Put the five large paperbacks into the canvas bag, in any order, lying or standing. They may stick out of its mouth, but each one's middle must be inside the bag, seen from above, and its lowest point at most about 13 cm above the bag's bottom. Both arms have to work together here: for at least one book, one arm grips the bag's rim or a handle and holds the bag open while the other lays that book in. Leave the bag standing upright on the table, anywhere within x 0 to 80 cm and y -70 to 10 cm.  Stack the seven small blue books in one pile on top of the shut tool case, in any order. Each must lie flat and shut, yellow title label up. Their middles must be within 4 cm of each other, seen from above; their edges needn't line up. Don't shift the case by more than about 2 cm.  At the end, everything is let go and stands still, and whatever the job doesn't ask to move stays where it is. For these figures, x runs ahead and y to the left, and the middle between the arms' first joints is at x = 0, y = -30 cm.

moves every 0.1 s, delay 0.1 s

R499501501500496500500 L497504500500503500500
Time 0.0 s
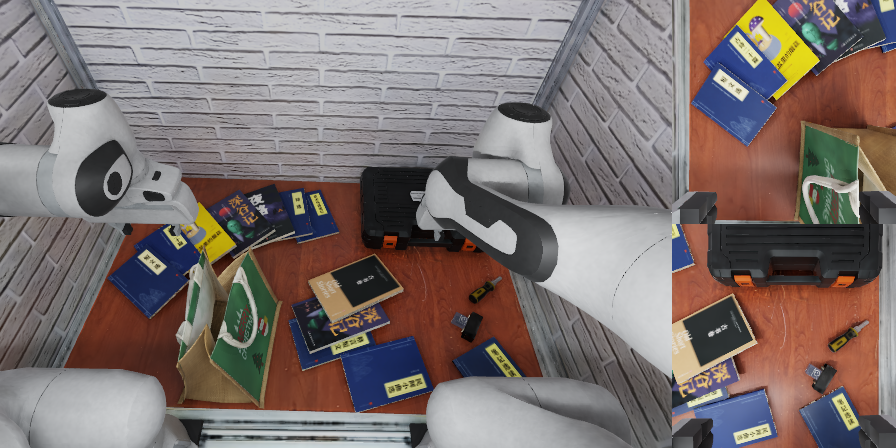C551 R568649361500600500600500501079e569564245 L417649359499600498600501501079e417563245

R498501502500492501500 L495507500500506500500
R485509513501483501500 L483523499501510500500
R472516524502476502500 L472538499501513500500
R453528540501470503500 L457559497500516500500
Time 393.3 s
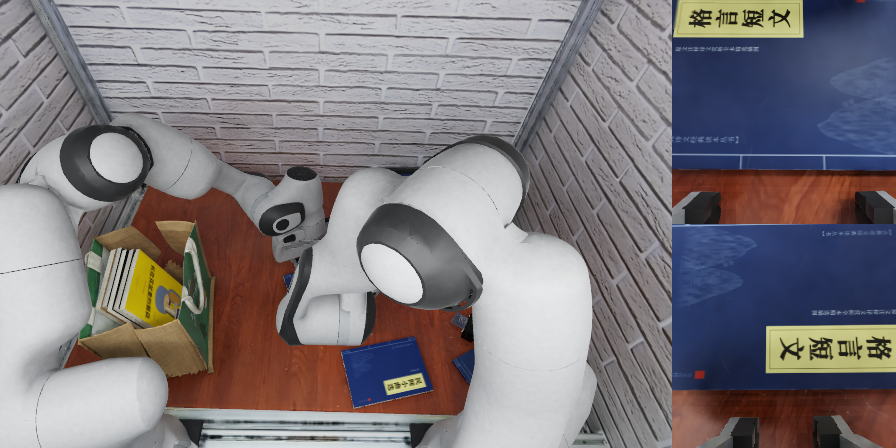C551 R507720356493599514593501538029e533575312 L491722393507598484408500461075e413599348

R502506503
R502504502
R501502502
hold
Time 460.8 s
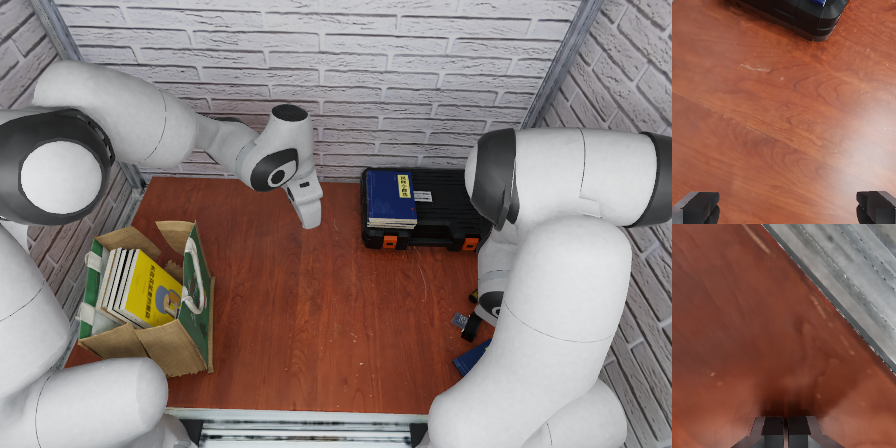C551 R613724339499600500576501434002e570575327 L483681402500600500543500410076e420570321

R502502500499500499505
R502502500499500499505
R502500500499500499505
R502499500499500499505
R502498500499500499505
R502497500499500499505
R502497500499500499505
R502497500499500499505
R501497500499500499505
R500497500499500499505
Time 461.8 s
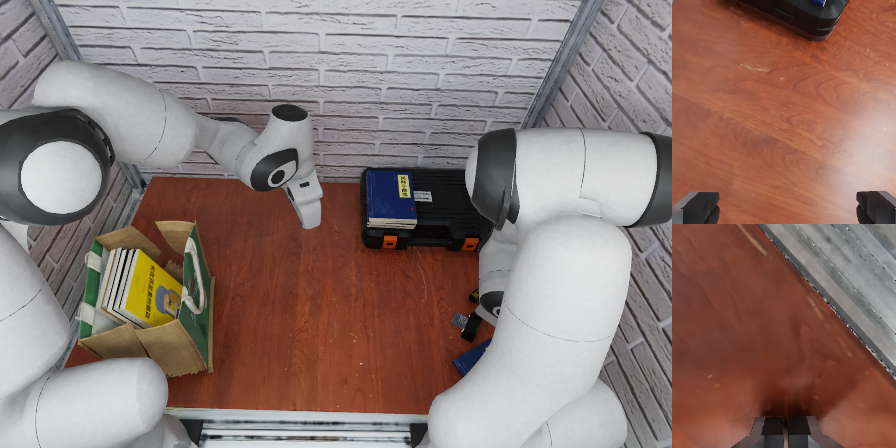C551 R614724339500600500575501434002e570575327 L483681402500600500543500410076e420570321

R499498500499500500505
R498498499499500500505
R498499498500500500505
R498499496500501500505
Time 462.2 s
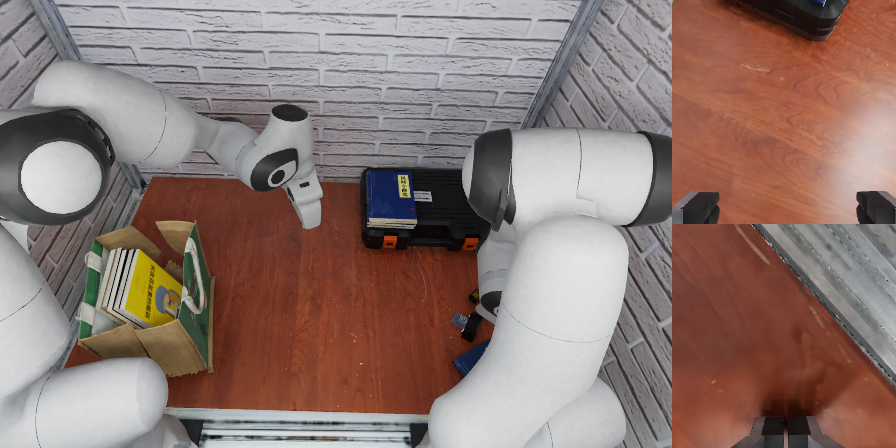C551 R614724340500600500576500435002e570575327 L483681402500600500543500410076e420570321

R499500496500501500505
R499499497500501500505
R499499499500501500505
R500499501501500500505
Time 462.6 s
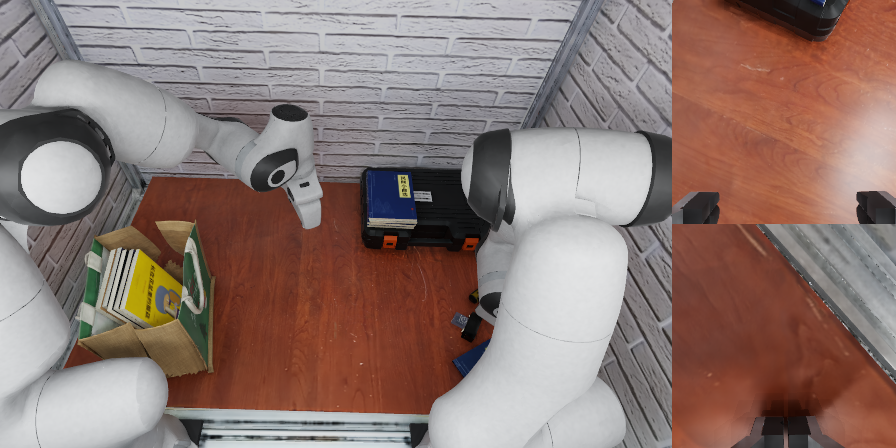C551 R614724339500600499576499435002e569575327 L483681402500600500543500410076e420570321

R500499501501500500505
R500499501501500500505
R500499501501500500505
R500499501501500500505
R500499501501500500505
R500499501501499500505
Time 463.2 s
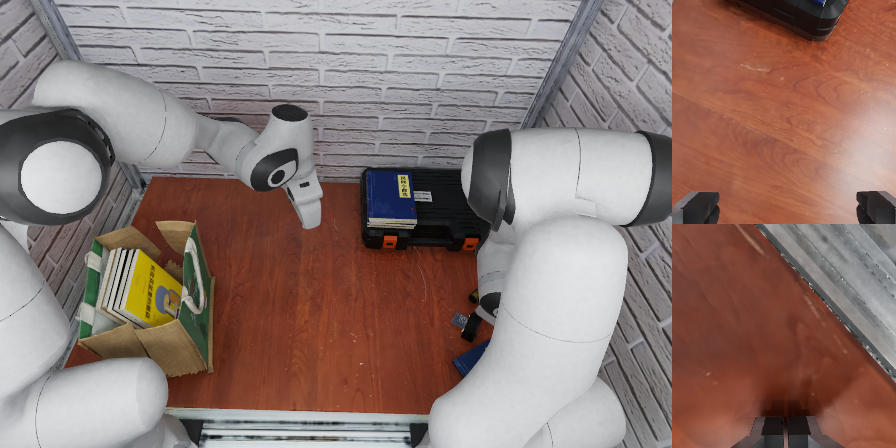C551 R614724338500600499575499434002e569575327 L483681402500600500543500410076e420570321

R500499502501499500505
R500499502500499500505
R500499502500499500505
R500499502500499500505
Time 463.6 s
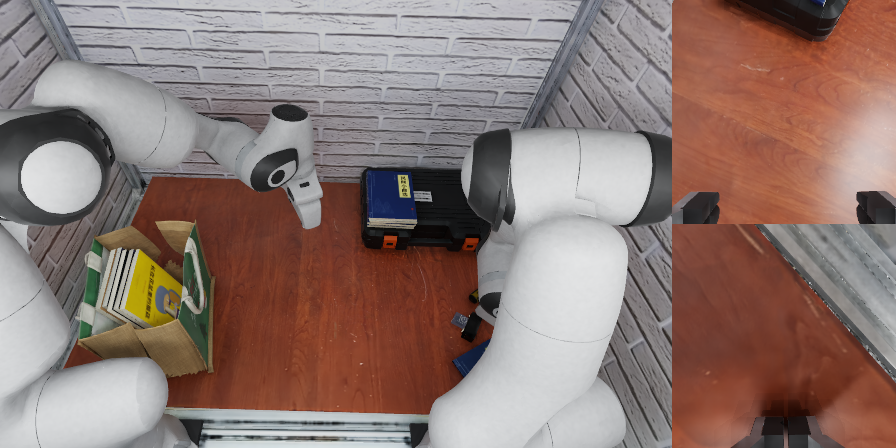C551 R614724338500600499575499434002e569575327 L483681402500600500543500410076e420570321

R500499502500499500505
R500499502500500500505
R500499501500500500505
R500499501500500500505
R497499499500500500505
R495500497500500500505
R492500495500500500505
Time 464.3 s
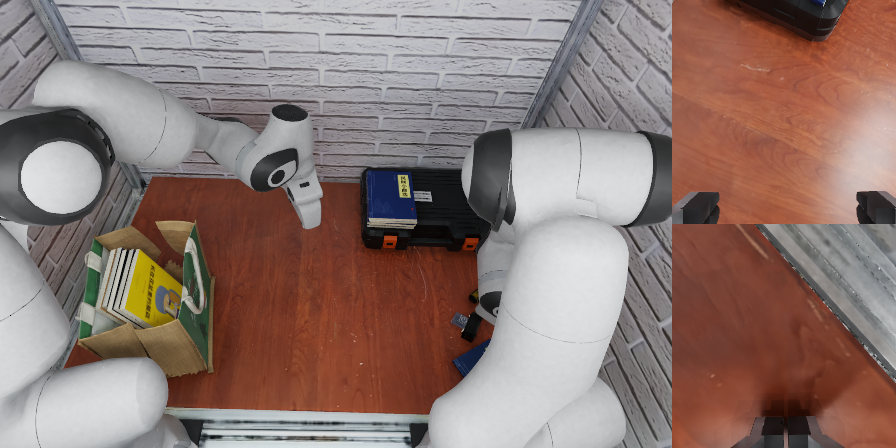C551 R614724339500600500575500434002e569575327 L483681402500600500543500410076e420570321

R490500493500500500505
R488499491500500500505
R486499490500500500505
R486498490500499500505
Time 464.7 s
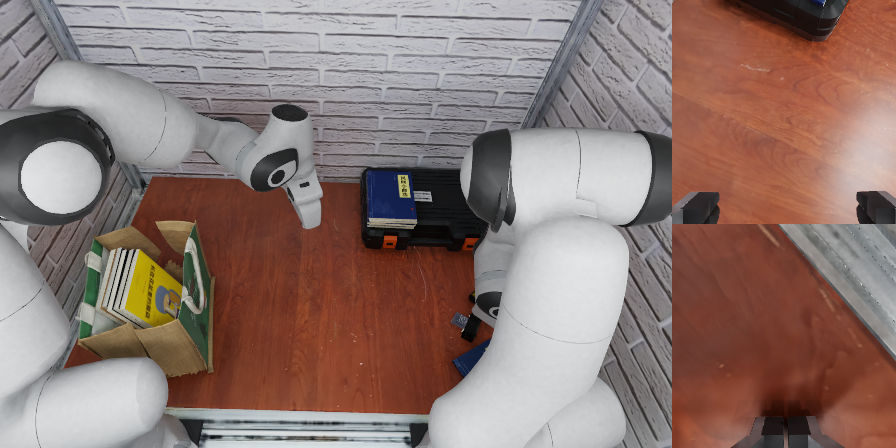C551 R611724339500600500576500435002e569575327 L483681402500600500543500410076e420570321

R485498490500499500505
R484498489500499500505
R484499489500499500505
R484499488500499499505
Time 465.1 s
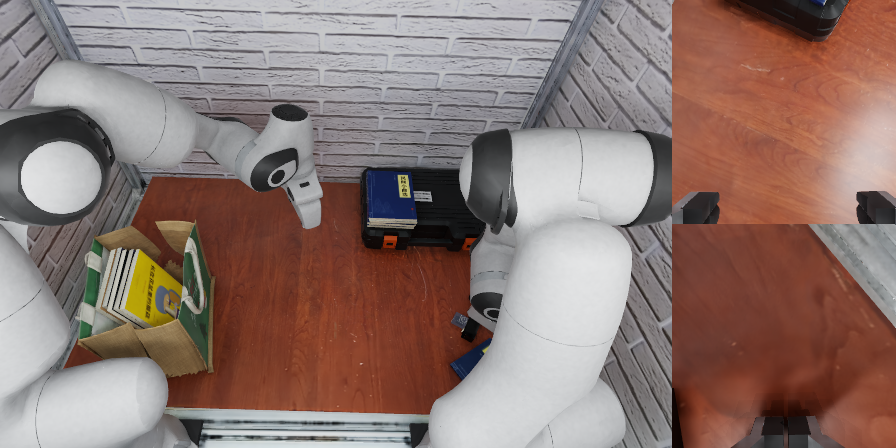C551 R608724337499600500577501436002e568574326 L483681402500600500543500410076e420570321

R485499489499499499505
R485499488499499499505
R484499488499499500505
R484499488500499500505
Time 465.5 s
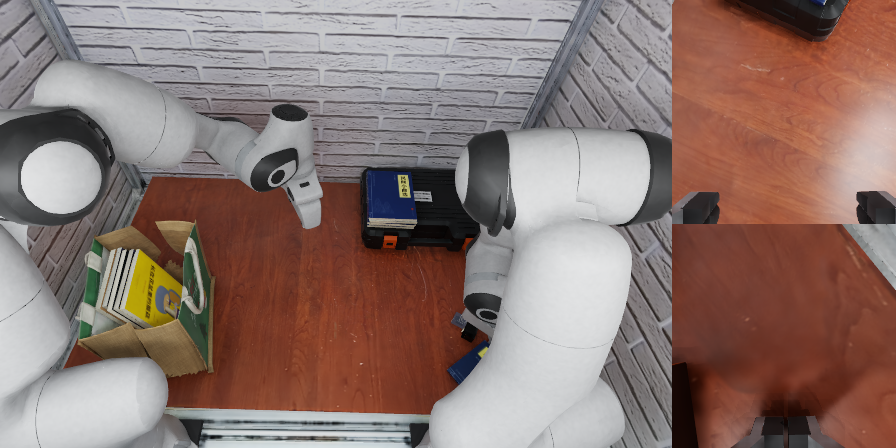C551 R605724336500600500578500438002e567574325 L483681402500600500543500410076e420570321

R484499488500499500505
R485499488500499500505
R485499488500499500505
R488499490500499499505
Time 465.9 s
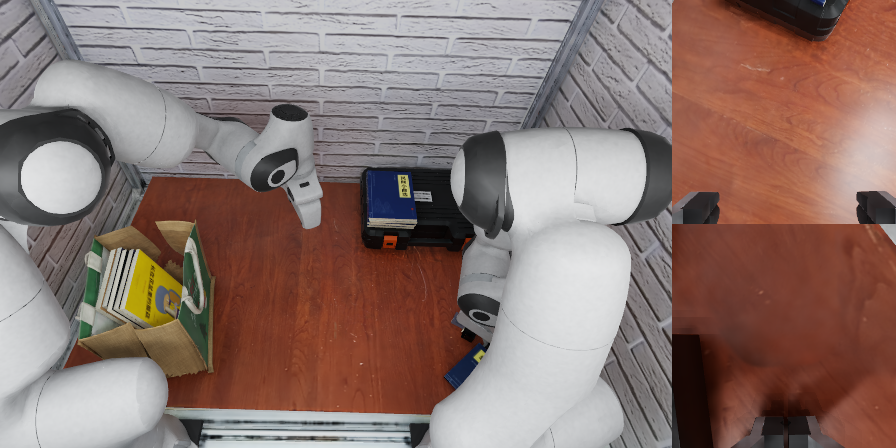C551 R601724334499600500579501439002e565573325 L483681402500600500543500410076e420570321

R489498490499499499505
R489498490499499499505
R490498490500500500505
R489499490500500500505
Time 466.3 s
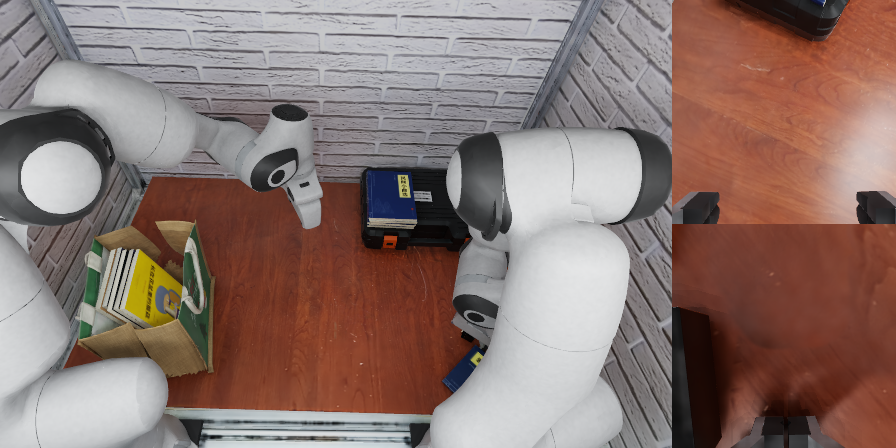C551 R599724333500600500580500440002e564573325 L483681402500600500543500410076e420570321

R489499490500500500505
R490499491500500500505
R492499492500500500505
R494499493500500500505
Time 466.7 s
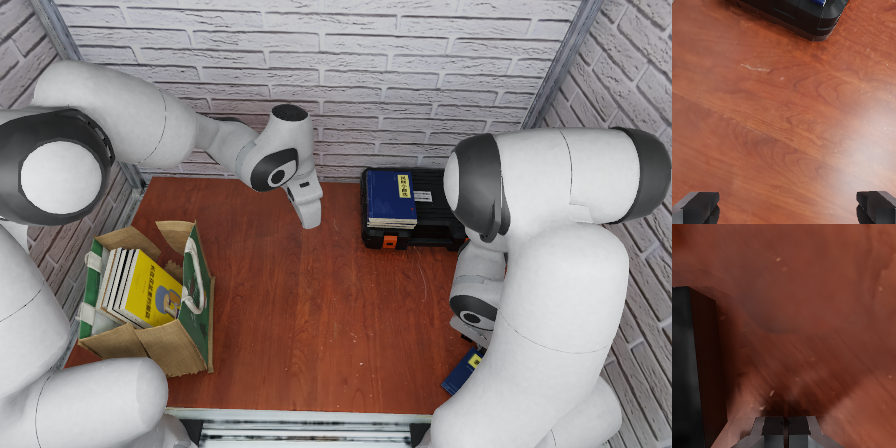C551 R597724332500600500581500441002e563573324 L483681402500600500543500410076e420570321

R495499494500501500505
R496499494500501500505
R496499494500501500505
R496499495500500500505
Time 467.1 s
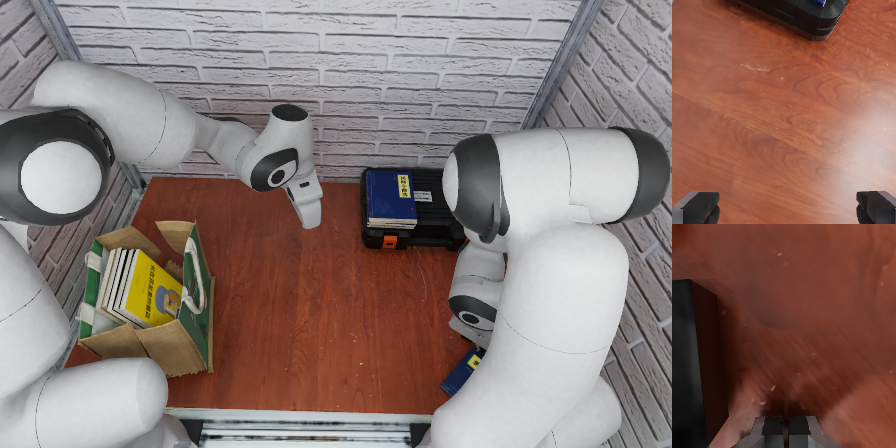C551 R597724332500600500581500441002e562573324 L483681402500600500543500410076e420570321

R497499496500500500505
R499499498500500500505
R500499500500500500505
R501500501500500500505
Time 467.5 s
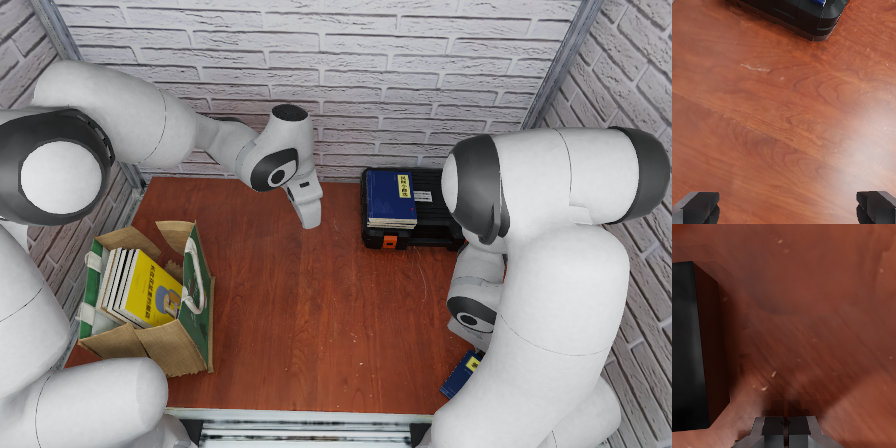C551 R596724330500600500581500441002e562572323 L483681402500600500543500410076e420570321

R502500501500500500505
R502500501500500500505
R502500501500500500505
R502500501500500500505
R502500501500500500505
R502500501500500500505
R502500501500500500505
R502500501500500500505
R502500501500500500505
R502500501500500500505
R502500501500500500505
R501500501500501500505
R501500501500501500505
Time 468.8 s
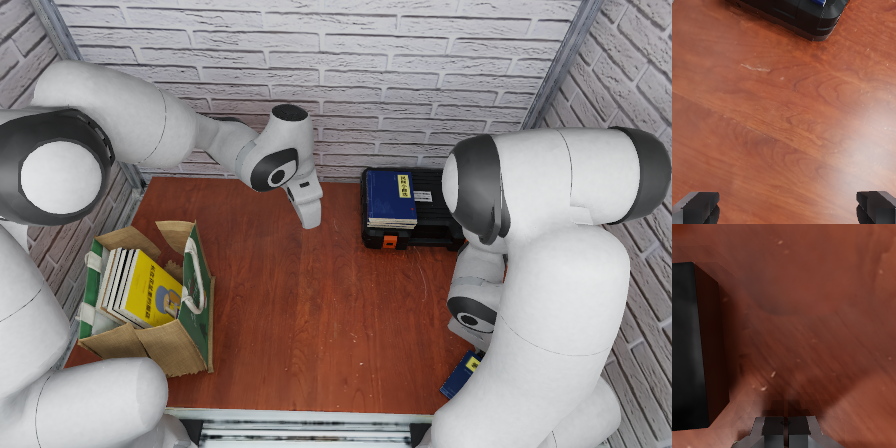C551 R596724330500600500581500441002e562572323 L483681402500600500543500410076e420570321

R500500501500501500505
R500500501500501500505
R500500501500501500505
R500500501500501500505
R500495502500500500505
R501489502500500500505
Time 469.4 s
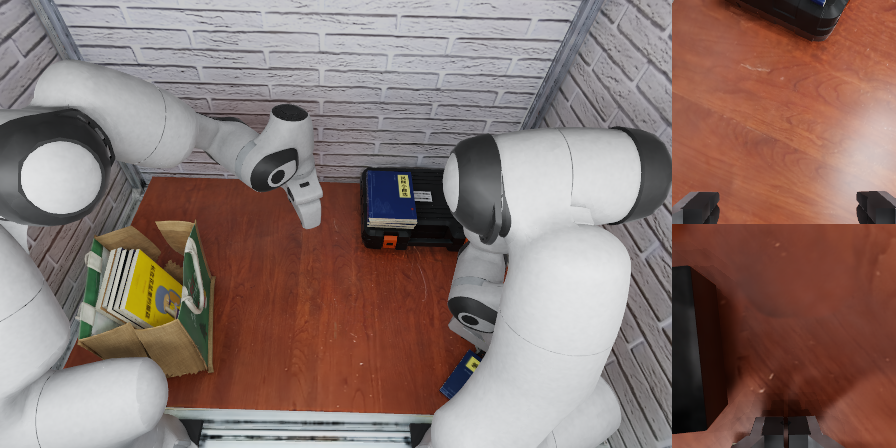C551 R596723330500600500581500441002e563572323 L483681402500600500543500410076e420570321

R503482500500497500506
R504476496500493500506
R503480489500489501506
R502486484500487502505
